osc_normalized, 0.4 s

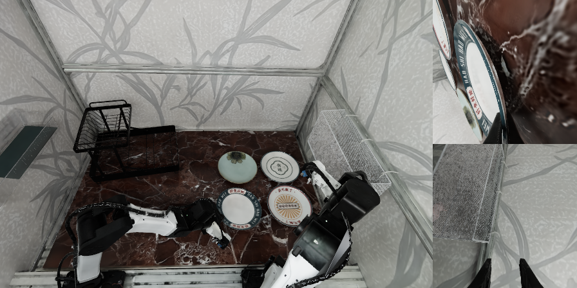R 155 -463 439, 69 -70 -17, 12 -12 98, 31. L 221 -138 36, 38 -64 -67, -34 58 -74, 5. Camera -136 -85 902, 66 -3 -75, -2 -100 3

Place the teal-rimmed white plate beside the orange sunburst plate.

[0.000, 0.000, 0.000, 0.000, 0.000, 0.000, 0.30, -0.003, 0.003, -0.008, -0.004, 0.001, 0.005, 1.00]
